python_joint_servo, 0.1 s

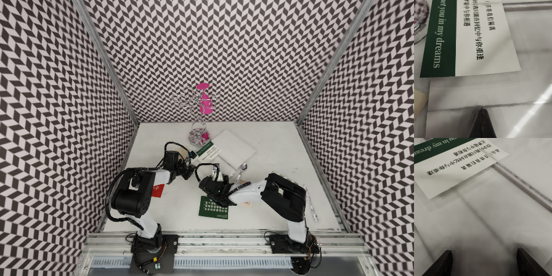R joints 63 114 60 -1 47 41, 306 20 36, 82 1 -57, 6 -100 7, 65. L joints -11 98 40 12 29 27, 364 150 32, 49 -59 -65, -76 -64 1, 0. Camera -108 61 881, 63 1 -78, 0 -100 -1
right.servo_j([1.091, 1.993, 1.051, -0.014, 0.825, 0.718])
right.gripper.move(0.065)
left.servo_j([-0.196, 1.718, 0.690, 0.212, 0.503, 0.476])
left.gripper.move(0.000)

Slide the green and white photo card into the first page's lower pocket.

right.servo_j([1.103, 1.999, 1.045, -0.037, 0.775, 0.712])
left.servo_j([-0.192, 1.707, 0.701, 0.218, 0.521, 0.477])
